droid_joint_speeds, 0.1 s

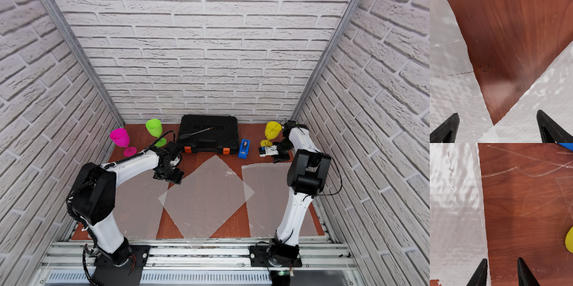R joints -14 128 109 -69 -8 -105, 436 -390 65, 6 12 -99, 100 2 6, 33. L joints -25 107 73 -53 -2 -13, 315 159 45, 6 0 -100, -22 -97 -2, 89. Camera -52 -54 805, 63 -1 -78, 0 -100 1

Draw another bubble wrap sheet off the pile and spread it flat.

[-0.08, -0.72, -1.12, 1.07, -0.17, -0.10, 0.66, -0.01, -0.01, -0.01, 0.01, 0.00, -0.01, 0.05]
